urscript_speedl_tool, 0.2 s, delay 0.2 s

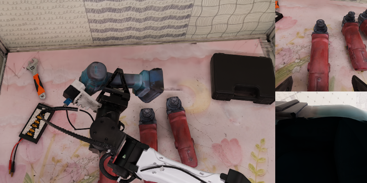R -56 575 339, 14 -5 99, 34 -93 -9, 61. L -90 774 66, -1 52 86, 100 -8 6, 89. Camera 899, 0 89 46, 100 0 0

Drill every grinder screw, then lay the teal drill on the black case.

speedl(in_tool([0.009, -0.031, -0.002, 0.05, 0.01, -0.31]), a=5) # right
rq_move(197) # right
speedl(in_tool([0.000, 0.000, 0.000, 0.00, 0.00, 0.00]), a=5) # left
rq_move(12) # left
